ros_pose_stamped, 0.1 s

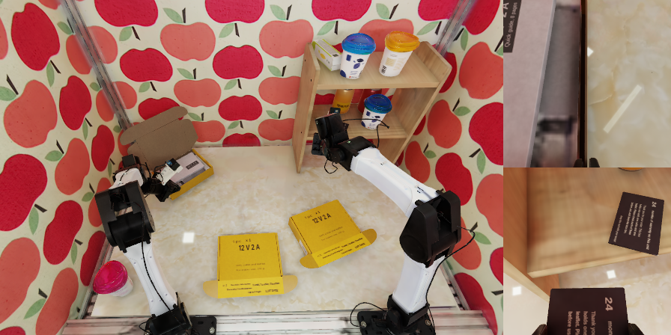R 505 -165 252, 79 -16 -60, -20 -98 0, 52. L 470 376 61, 43 -54 -73, -77 -64 3, 3. Camera -132 100 888, 64 -1 -77, -3 -100 -1
right_pose: {position: {x: 0.5046, y: -0.1651, z: 0.2520}, orientation: {x: 0.889, y: -0.090, z: 0.447, w: 0.047}}
right_gripper: {position: 0.0516}
left_pose: {position: {x: 0.4699, y: 0.3761, z: 0.0613}, orientation: {x: 0.844, y: -0.387, z: 0.330, w: 0.168}}
left_gripper: {position: 0.0030}

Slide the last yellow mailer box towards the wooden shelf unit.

right_pose: {position: {x: 0.4878, y: -0.1290, z: 0.2370}, orientation: {x: 0.894, y: -0.029, z: 0.448, w: 0.006}}
right_gripper: {position: 0.0487}
left_pose: {position: {x: 0.4705, y: 0.3498, z: 0.0947}, orientation: {x: 0.791, y: -0.443, z: 0.389, w: 0.163}}
left_gripper: {position: 0.0000}
